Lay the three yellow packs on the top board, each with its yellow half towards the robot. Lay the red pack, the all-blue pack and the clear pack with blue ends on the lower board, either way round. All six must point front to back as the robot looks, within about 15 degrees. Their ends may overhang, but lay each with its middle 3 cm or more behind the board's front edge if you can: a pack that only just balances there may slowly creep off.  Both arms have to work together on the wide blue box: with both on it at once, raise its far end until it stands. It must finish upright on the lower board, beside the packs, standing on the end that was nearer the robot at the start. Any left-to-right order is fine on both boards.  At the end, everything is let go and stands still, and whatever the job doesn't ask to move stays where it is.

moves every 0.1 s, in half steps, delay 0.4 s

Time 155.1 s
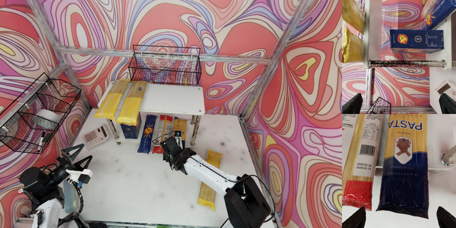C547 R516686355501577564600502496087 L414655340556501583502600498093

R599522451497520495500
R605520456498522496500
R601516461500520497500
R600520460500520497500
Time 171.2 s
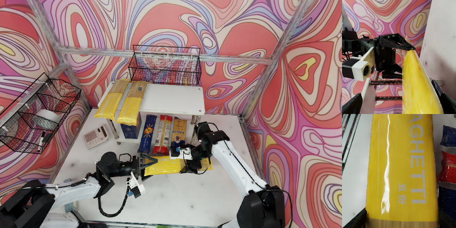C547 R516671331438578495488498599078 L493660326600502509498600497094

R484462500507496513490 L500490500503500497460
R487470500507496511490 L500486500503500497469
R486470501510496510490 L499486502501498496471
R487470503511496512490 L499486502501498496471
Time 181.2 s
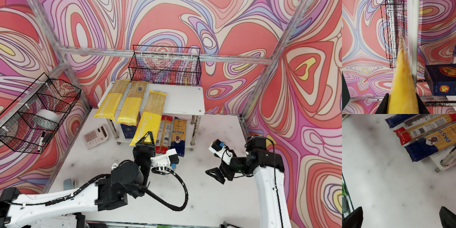C547 R549657327435568534553509584094 L487617338513498599495600503027

L517514552496508499490
L520520539496508502490
L516518531497506500490
L516524531495504503490
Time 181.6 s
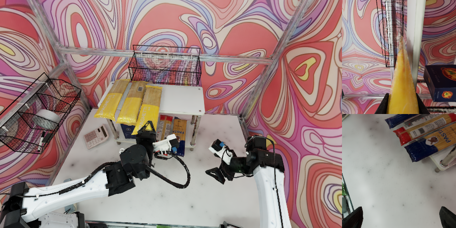C547 R549656327435568534553509584094 L486619351507500600498600501027

L512528536493502505490
L511530534494502508490
L509534533492500509490
L509536530492500509490
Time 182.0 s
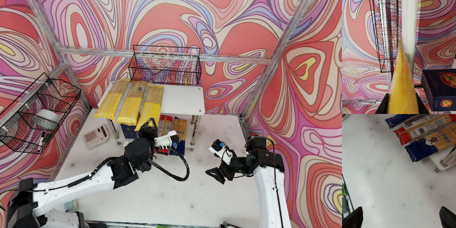C547 R549656327435568534553509584094 L487622357509501600498600499027

L509538530490500510490
L507538526490500510490
L507540526488500511490
L507542526488498511490
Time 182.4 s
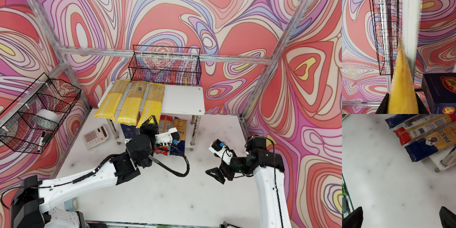C547 R549656327435568534553509584094 L488623361510500599499600500026

L507544526488498511490
L505544522488498511490
L505544517487498513490
L504544514489498514490
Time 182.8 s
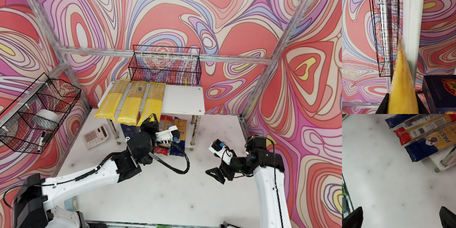C547 R549656327435568534553509584094 L488623363510500599499600500026

L503544515489498514490
L504544514489498514490
L504544514489498514490
L504544514489498514490
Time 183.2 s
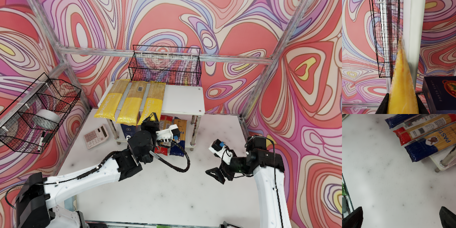C547 R549656327435568534553509584094 L488623365510500599500600500026

L504544514489498514490
L504544514489498514490
L503542513487500513490
L503544513487500513490
L502542510487500513490
L502542510490500512490
L502544510490500512490
L502542510490498512540
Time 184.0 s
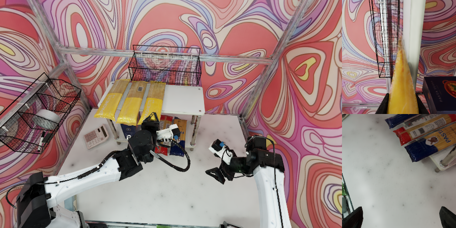C547 R549656327435568534553509584094 L488623365510500599499600500026

L501540508490498512540
L501542506489498514540
L500532497490498512530
L496524479492498509525
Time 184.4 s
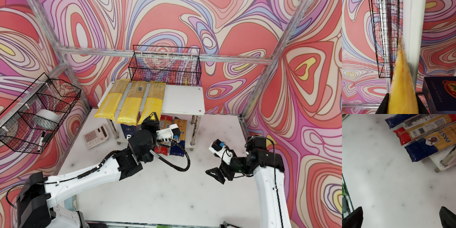C547 R549656327435568534553509584094 L488622365510500599500600500030

L493520464494498508510
L490518436494498508500
L486518412497498507500
L481514405498496506500
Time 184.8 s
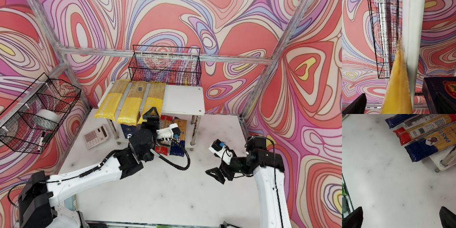C547 R549656327435568534553509584094 L488623367510500600499600500088

L477514414499494504500
L473518429498492506500
L472522439497492507500
L475522449495492509500
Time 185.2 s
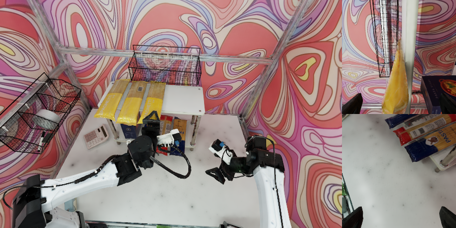C547 R549656327435568534553509584094 L490623358513500599500600500093

L477524456497492510500
L481526464496492512500
L481528469496494512500
L481526472496494512500
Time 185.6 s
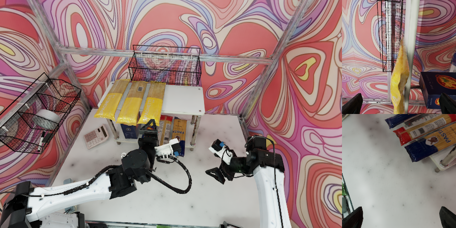C547 R549656327435568534553509584094 L489622347513498599503600502093

L481526472497494513500
L483526473497496513500
L484526472496496515500
L485526477496496515500
